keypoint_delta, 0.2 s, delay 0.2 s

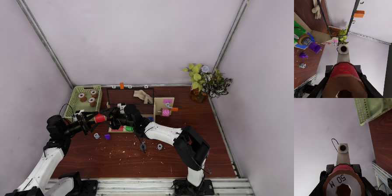R -234 639 401, -96 14 25, 7 96 -26, 53. L -267 640 395, 81 9 58, -8 -96 26, 53. Camera 900, -1 77 63, 100 1 0

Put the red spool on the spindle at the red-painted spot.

R500500499503539489497461511 L500500501498480505501520495
